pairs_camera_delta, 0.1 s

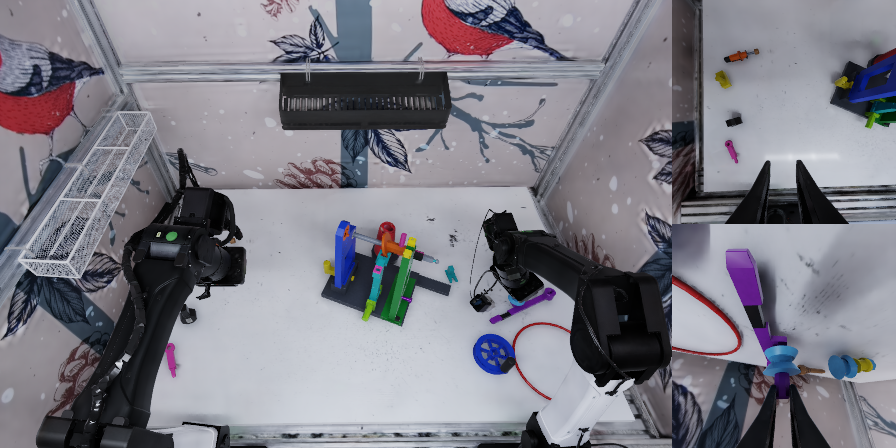R 440 152 917, 50 43 75, -39 -66 64, 15. L -209 94 745, 0 27 96, 100 0 0, 26. Camera 876, 0 -65 -76

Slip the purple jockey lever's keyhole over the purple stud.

R: position x=-2 y=-21 z=-24 rotation rx=+1.0 ry=-0.4 rz=+0.3 grip=-5 | L: grip=-1
